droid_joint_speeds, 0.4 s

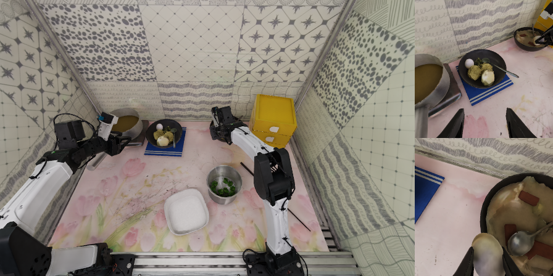R joints 19 125 105 -27 0 -2, 555 -111 118, 63 22 -74, 34 -94 1, 29. L joints 8 79 65 -22 33 22, 405 275 252, 75 -45 -48, -51 -86 2, 50. Camera -46 -58 800, 63 -1 -78, 0 -100 1

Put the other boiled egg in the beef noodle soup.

[-0.11, 0.22, 0.24, 0.02, -0.03, 0.01, 0.72, 0.00, 0.00, 0.00, 0.00, 0.00, 0.00, 0.46]
